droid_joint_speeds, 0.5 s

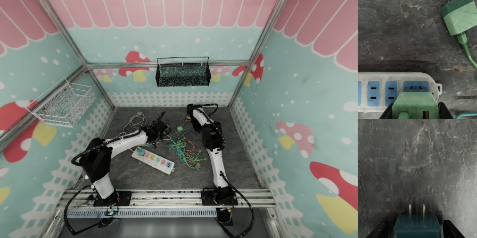R joints 14 144 126 -74 17 93, 475 -238 19, 4 -30 -95, -98 -19 2, 57. L joints -40 108 76 -37 -19 -42, 362 82 65, 47 6 -88, 12 -99 0, 40. Camera -58 -76 795, 63 0 -77, -1 -100 0

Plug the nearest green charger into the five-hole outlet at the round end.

[0.00, 0.01, 0.01, -0.01, 0.00, -0.01, 0.82, 0.00, 0.00, 0.00, 0.00, 0.00, 0.00, 0.40]
